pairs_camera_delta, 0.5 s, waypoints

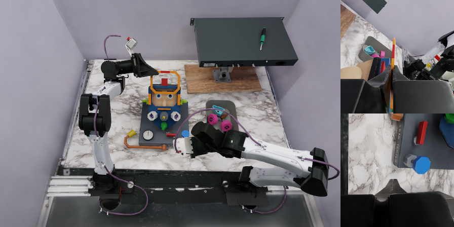R 94 140 856, -57 20 80, -14 -98 14, 0. L -69 -186 867, 99 -13 -5, -1 28 -96, 5. Camera 956, 1 -49 -87

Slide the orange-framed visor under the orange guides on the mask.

R: position x=-12 y=-16 z=-13 rotation rx=+4.5 ry=-4.5 rz=+2.9 | L: position x=+0 y=-1 z=+0 rotation rx=-0.2 ry=+0.1 rz=-0.5 grip=-5
